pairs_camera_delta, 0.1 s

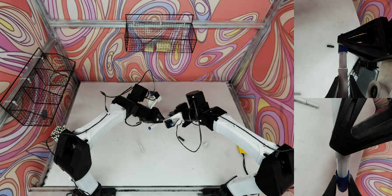R 129 85 821, -55 9 83, -34 -93 -12, 17. L 68 107 779, 77 40 51, 58 -9 -81, 17. Camera 880, 0 -63 -78

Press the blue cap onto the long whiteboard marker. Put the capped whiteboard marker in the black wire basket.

R: position x=-3 y=+2 z=-3 rotation rx=-0.1 ry=+0.0 rz=-0.1 grip=-17 | L: position x=+3 y=+0 z=+1 rotation rx=-0.4 ry=+0.2 rz=+0.1 grip=-17
